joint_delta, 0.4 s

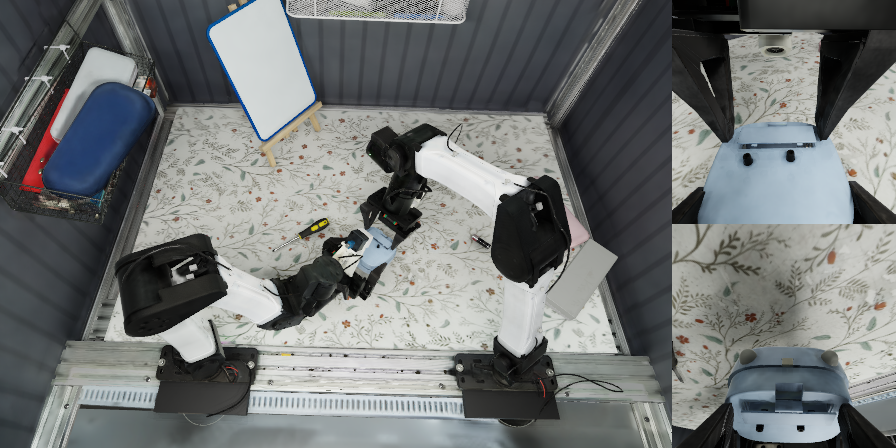R joints 35 113 95 -76 -18 77, 260 -51 114, -25 22 -94, -66 -75 0, 67. L joints -65 90 22 48 -23 -6, 218 -15 101, 71 -62 -33, -66 -75 -1, 88. Camera -169 45 885, 51 0 -86, 3 -100 1

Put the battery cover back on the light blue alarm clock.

R512493518480525515501 L501500501505500500459
